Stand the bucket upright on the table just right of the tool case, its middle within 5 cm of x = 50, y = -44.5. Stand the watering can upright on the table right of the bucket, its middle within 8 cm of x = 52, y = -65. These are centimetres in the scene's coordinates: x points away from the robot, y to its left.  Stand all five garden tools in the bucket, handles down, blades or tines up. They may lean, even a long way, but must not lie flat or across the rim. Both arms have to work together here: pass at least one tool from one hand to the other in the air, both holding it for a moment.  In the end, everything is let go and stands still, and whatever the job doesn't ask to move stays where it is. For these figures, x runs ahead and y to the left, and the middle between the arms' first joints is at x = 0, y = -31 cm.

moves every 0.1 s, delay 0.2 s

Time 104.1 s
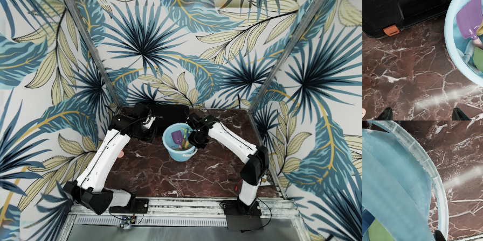C552 R528674348486599508581516443015 L458652349508592537596503472059

R527480503504508505490 L471517500494483502500
R531480504504509505490 L471517501495483502500
R533480506504510505490 L472518501494483502500
R534480507505511505490 L470520501493482503500
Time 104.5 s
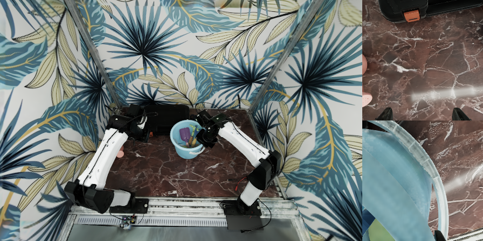C552 R539671347487599509575516436015 L450657349501594534599504488059

R535481513505513505490 L469521501493482503500
R534483518505514505490 L469524500492482503500
R532485523505514505490 L469524499492482503500
R526490532505514504490 L469524499493481503500
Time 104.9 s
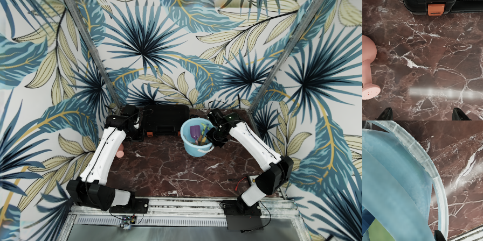C552 R553668349489599512564516425015 L440662350493596528600506506059

R519492539505513504490 L468524499493481503500
R512493544506513504490 L469523498493482502500
R506498553506512504490 L467525498492481503500
R503501556506512504490 L465528497491479503500
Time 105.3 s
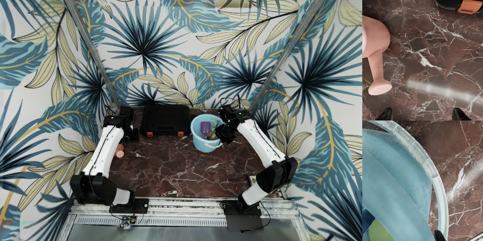C552 R562668356491599512552515416015 L431668351486597521597509524059

R501500551507510504490 L470525496492482503500
R500503546507509504490 L470525495492482503500
R499505540508508503490 L472524494493483503500
R499505538508507503490 L473523494493483502500
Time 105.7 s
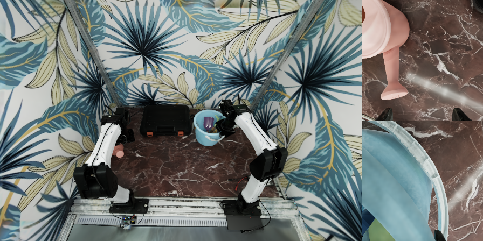C552 R564672366492599512544514411015 L422675351481597512591513540059

R498507534508505503490 L476523493493485502500
R498507531509504503490 L481519494494487502500
R497506527509503503490 L484517493494489502500
R497507524508502503490 L487515493494491501500
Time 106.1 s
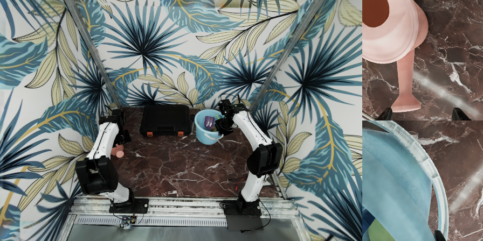C552 R564676370493599512540514409015 L415680351479597507585515551059

R498505521507501502490 L489513492494493501500
R498505520507501502490 L493510492495495501500
R498505520507501502490 L496508492495496501500
R499507519506501502490 L497507492495497501500
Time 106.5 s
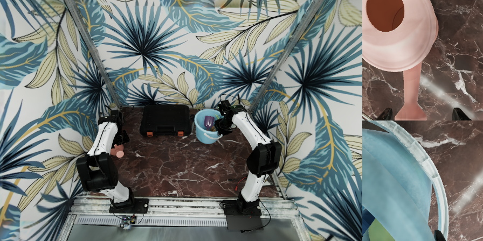C552 R564679372492599514539516409015 L413682351477597504581516556059

R499507517506501502490 L497506492495498500500
R500507515505501502490 L497506492495498500500
R500505512504501501490 L498506492495498500500
R501503509 L498506493495498500500
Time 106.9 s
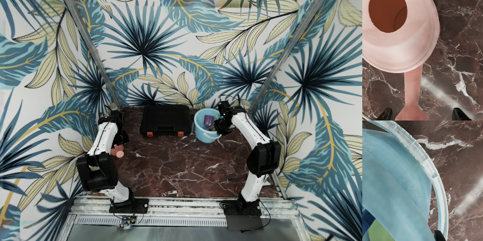C552 R564681374492598518539520410015 L412683351477597504581517557059

R501502507 L499504494497499500500
R501502507 L499502495
R501502507 L500500496
R501501507 L500499498
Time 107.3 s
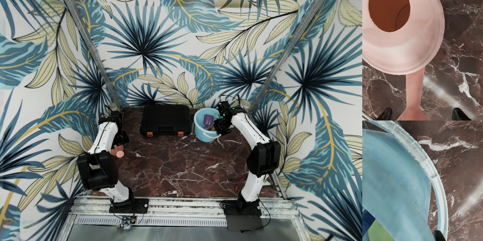C552 R564681375492598518539520410015 L412684350477597501580519557059

R501501506
R500501505
R499501505
R499501505
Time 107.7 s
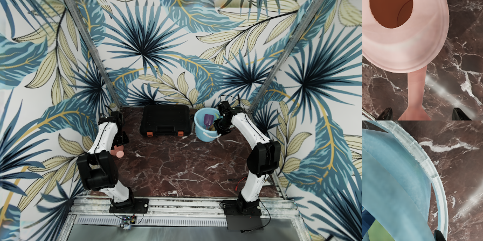C552 R564681375492598519538521410015 L412684350477597500580519557059

R499501504
R499501504
R499501504
R499500503
R499500502
R499500502
hold
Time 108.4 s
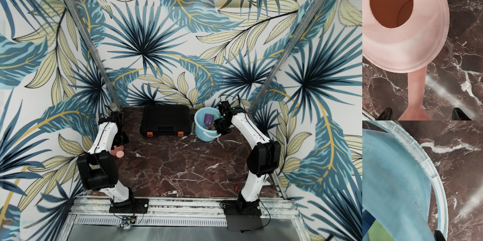C552 R564681376491598520538522410015 L412684350477597500580519557059

hold
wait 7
L496513495500501500500
L492527490500503500500
L492525491500503500500
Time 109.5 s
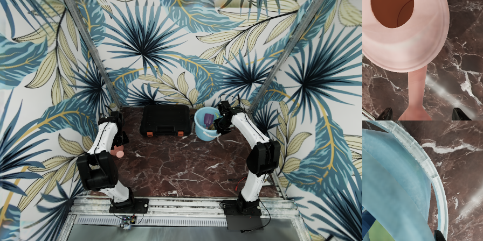C552 R564681376491598520538522410015 L411686348477597500580519557059

L492524501502504501500
L492523510504504501500
L492525510504503501500
L492525509503502501500
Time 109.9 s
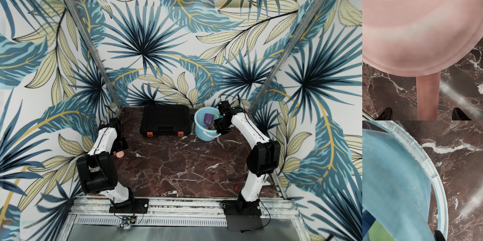C552 R564681376491598520538522410015 L409694345477597498581520555059

L494517510503502501500
L496511510
L497507508501502500492
L498506506500501500492
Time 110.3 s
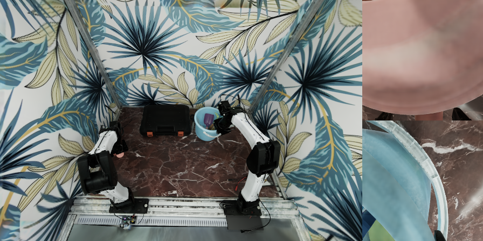C552 R564681376491598520538522410015 L408698345476597501581519555057

L499507504
L500507503
L500505503
L500503502
